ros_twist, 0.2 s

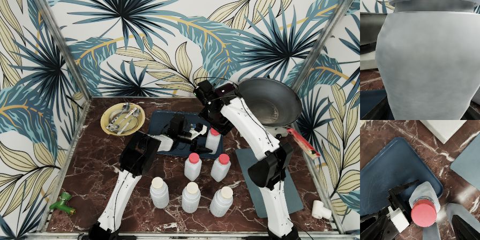R 407 -102 201, 29 -16 -94, -69 -72 -8, 86. L 408 -97 57, -21 -97 -10, -98 21 1, 81. Camera -97 51 884, 61 -1 -79, 0 -100 1

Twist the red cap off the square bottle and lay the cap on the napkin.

right_twist: {linear: {x: -0.011, y: -0.003, z: -0.023}, angular: {x: -0.21, y: -0.11, z: -0.15}}
right_gripper: {position: 0.060}
left_twist: {linear: {x: 0.004, y: 0.005, z: -0.007}, angular: {x: 0.01, y: 0.02, z: 0.01}}
left_gripper: {position: 0.039}
